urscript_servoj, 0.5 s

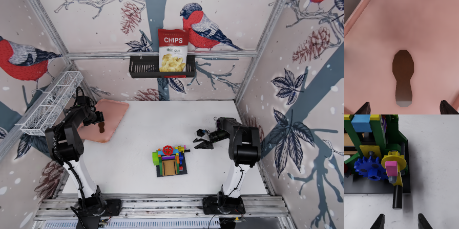R joints -6 111 70 -65 -56 -110, 301 -194 96, -8 84 -53, 100 9 0, 32. L joints 16 119 96 -39 -1 -4, 486 444 99, 42 15 -89, 33 -94 0, 75. Camera -127 -58 881, 64 0 -77, -1 -100 -1
servoj([-0.1036, 1.9457, 1.2179, -1.1381, -0.9696, -1.9280]) # right
rq_move(172) # right
servoj([0.2783, 2.0786, 1.6706, -0.6871, -0.0174, -0.0631]) # left
rq_move(58) # left

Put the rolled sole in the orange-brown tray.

rq_move(171) # right
servoj([0.2760, 2.0354, 1.6889, -0.6819, -0.0162, -0.0646]) # left
rq_move(59) # left
